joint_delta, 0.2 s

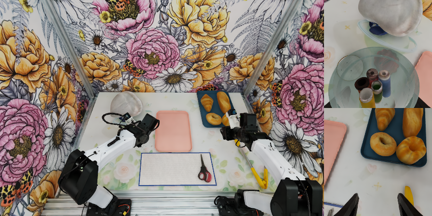R joints -2 72 47 -25 -8 -9, 339 -295 140, 66 11 -75, 17 -99 0, 59. L joints -34 87 61 -39 -37 -66, 337 196 140, 62 30 -73, 58 -80 16, 79. Camera -131 53 886, 65 0 -76, 0 -100 -1

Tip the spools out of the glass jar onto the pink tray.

R500500500500500500501 L477543570446536459490
